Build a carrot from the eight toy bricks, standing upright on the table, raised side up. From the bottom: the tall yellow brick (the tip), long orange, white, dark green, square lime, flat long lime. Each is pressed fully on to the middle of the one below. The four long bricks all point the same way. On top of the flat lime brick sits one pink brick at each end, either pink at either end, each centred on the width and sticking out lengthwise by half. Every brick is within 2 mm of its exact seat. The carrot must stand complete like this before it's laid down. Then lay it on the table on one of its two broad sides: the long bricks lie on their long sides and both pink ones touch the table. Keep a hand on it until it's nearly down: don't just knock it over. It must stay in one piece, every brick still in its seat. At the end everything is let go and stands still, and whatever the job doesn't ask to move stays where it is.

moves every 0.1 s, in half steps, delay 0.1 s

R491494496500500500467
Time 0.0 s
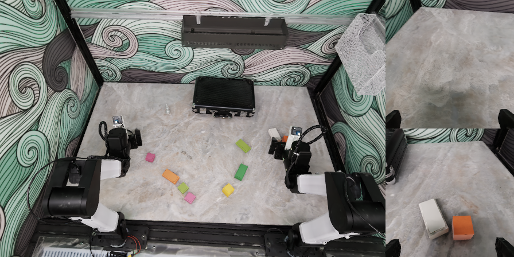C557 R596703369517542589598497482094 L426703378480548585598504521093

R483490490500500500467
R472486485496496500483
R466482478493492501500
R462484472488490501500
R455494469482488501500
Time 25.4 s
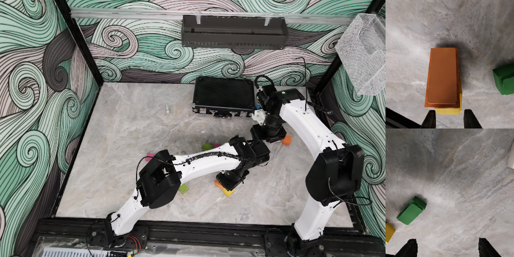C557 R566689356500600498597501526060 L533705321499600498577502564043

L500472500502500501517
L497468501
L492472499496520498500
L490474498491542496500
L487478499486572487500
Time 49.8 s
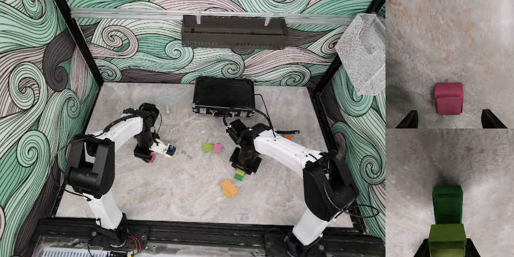C557 R547710337501600498586498450031 L455710355499600499474498403060

R500496509
R500496509
R501496507
R500496504
R499496502
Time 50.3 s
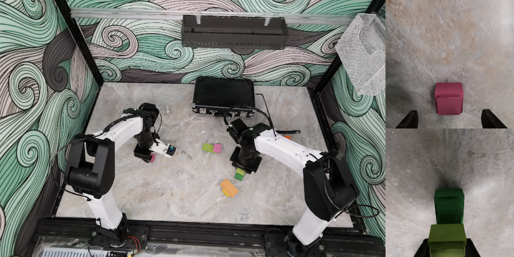C557 R547710338500600499587499450031 L455710355499600499474498403060

R497496501
hold
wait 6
R502500501 L492508503
R505506502 L486514507500498500500
R507510503 L486520507
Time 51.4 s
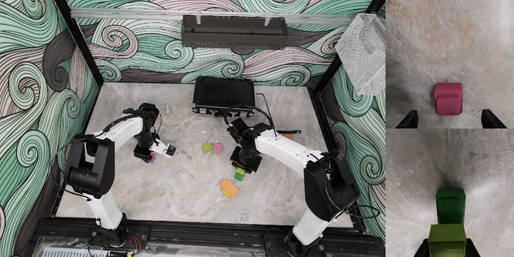C557 R547710339499600499587500450031 L454711355499600498474498403060

R507512503 L492524508
R505510502500500500500 L497528507
R504510502 L501530507
R502510501 L501532507
R500510500 L501534507
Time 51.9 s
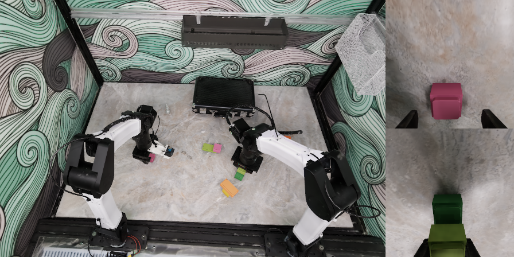C557 R549711339499600499586501450031 L453713355500600499475499403060

R500508500 L499530506
R500508500 L499526506
R501508498 L499520506
R501510498 L500520504
R501510498 L498520504
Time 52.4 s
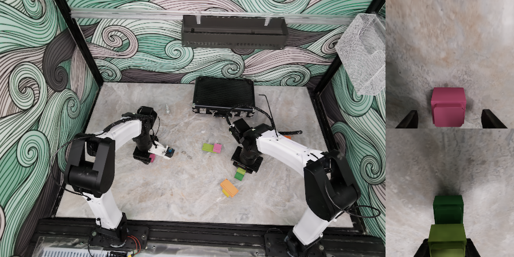C557 R548711339499600500586501450031 L453715355500600500475500403060

R501508498 L499520502
R500508500 L499514502
R501508498 L499508502
R501508498
R501508498
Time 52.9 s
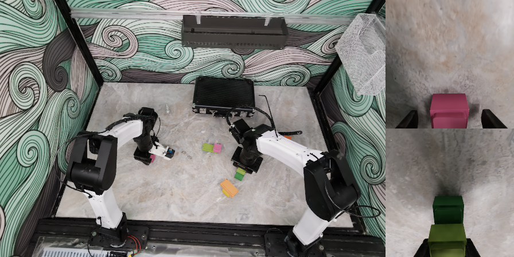C557 R548712339499600500586501450031 L453717355500600499475499403060

R501508498
R500508500
R501508498
R502508496
R504512495496500498500
R505516494495500496500
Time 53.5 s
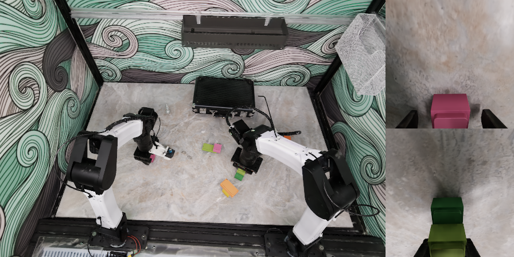C557 R549713339499600499587501450031 L453717355500600499475499403060

R508526486492500494500
R512536479488502492500
R513540475486502492500
R513538475486502492500
R513532475488500492500
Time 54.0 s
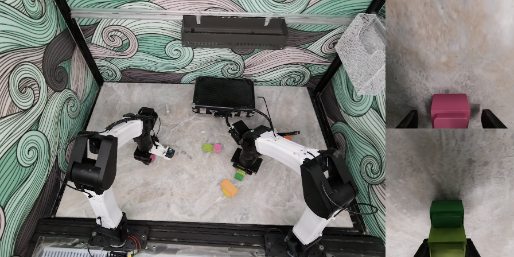C557 R549714339499600499587500450031 L453717355499600499475499403060

R513532475488500492500
R513532475488500492500
R511524481490502493500
R509520484492502494500
R508516488494502495500
R506510492495502496500
R502506495496502498500
R501502498498500499500
R500498500500500500500
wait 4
R500474500
R500450500
R513438515500496500500
R524430530502490501500
R551438553502476501500
R570450568501462498500
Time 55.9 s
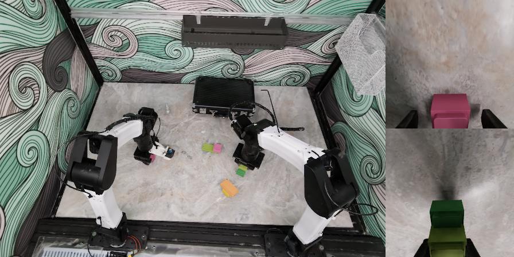C557 R552707344499600499588501452031 L453717355499600499475499403060

R582466580499450497500
R585480584497442497500
R587488585497436497500
R588488587499432497500
R590490593499430497500
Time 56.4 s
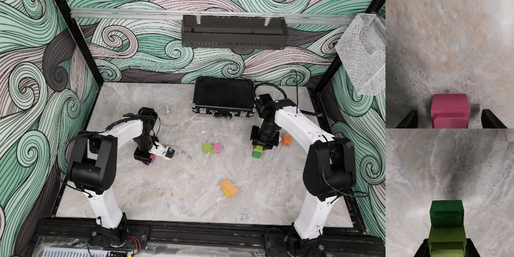C557 R570703363498600499597502478031 L453717355499600499475499403060

R591492595499428497500
R582496582499434497500
R571498567497440497500
R551498542495450498500
R536498533495460498500
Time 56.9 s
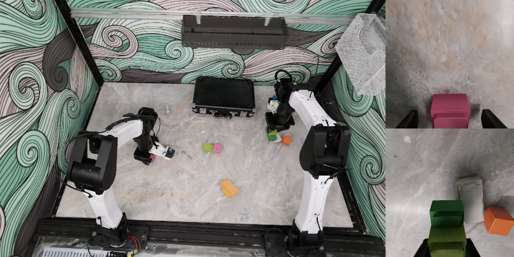C557 R586705382498600501599502512031 L453717355499600499475499403060

R523500517495472498500
R515502506496482498500
R507498499496490500500
R505496498
R503494499
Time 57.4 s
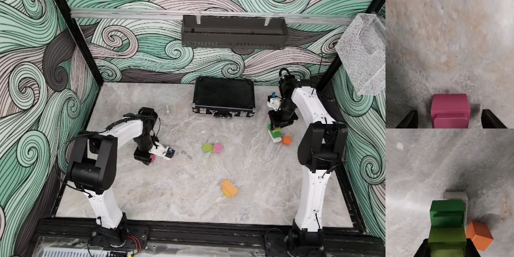C557 R589706385499600499597502523031 L453717355499600499475499403060

R502496501
R502494501
R501494503
R502496501
hold
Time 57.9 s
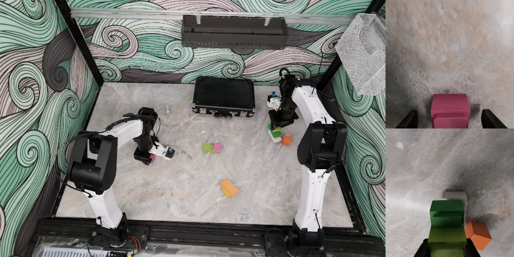C557 R589705385499600498597502524031 L453717355499600499475499403060

hold
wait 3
R503500499
R505502498
R508506497
R510508498
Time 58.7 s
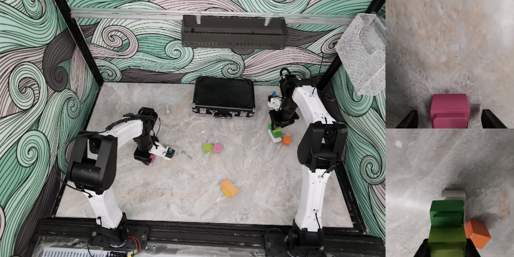C557 R590705384499600498597502524031 L453717355499600499475499403060

R508510497
R506510496
R506510496
R503506497
R503502499
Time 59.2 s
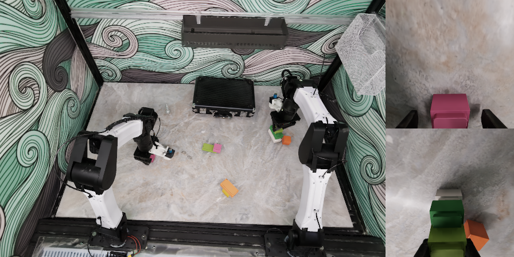C557 R592707384499600496597502524031 L453717355499600499475499403060

R502500501
R502500501
R500502500
hold
R501502498
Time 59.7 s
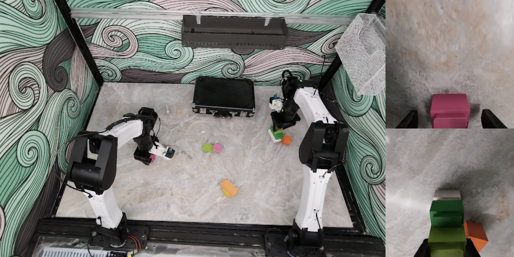C557 R592708384499600497597502524031 L453717355499600499475498403060

hold
R500500500
hold
hold
hold
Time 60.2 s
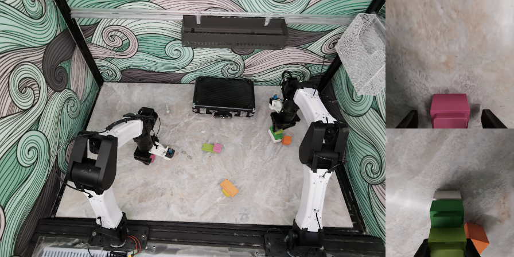C557 R592708384499600497597502524031 L453717355499600499475498403060

R499498497
hold
hold
R500500500
hold
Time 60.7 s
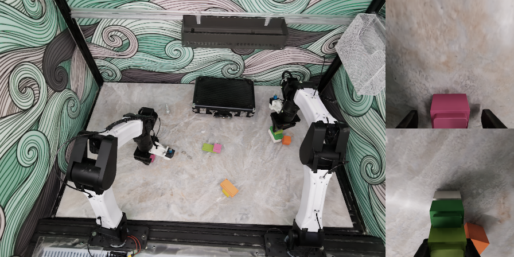C557 R592708384499600498597502524031 L453717355499600499475498403060

R499502497
R499506497
R500514496496500498500
R499524493494500499500
R497550481485500500500
R498574471478500501500
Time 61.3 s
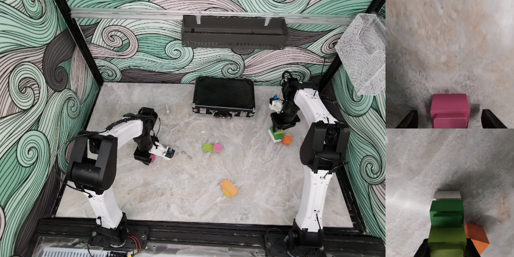C557 R592708384499600498597502524031 L453717355499600499475498403060

R497590462473500501500
R498588464473500501500
R498580464473500501500
R498580464471500500500
R498580464471500500500
